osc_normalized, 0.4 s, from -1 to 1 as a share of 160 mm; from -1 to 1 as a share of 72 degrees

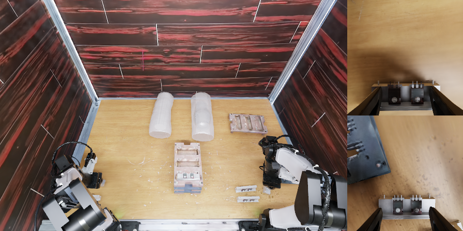R 189 -384 44, -13 -30 -94, -94 35 1, 62. L 202 435 24, 33 -2 -95, -6 -100 1, 61. Camera -111 57 890, 63 0 -78, 0 -100 -1

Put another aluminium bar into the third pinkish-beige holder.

[-0.001, -0.004, -0.070, 0.000, 0.000, 0.000, -0.39, 0.000, 0.000, 0.000, 0.000, 0.000, 0.000, -0.40]
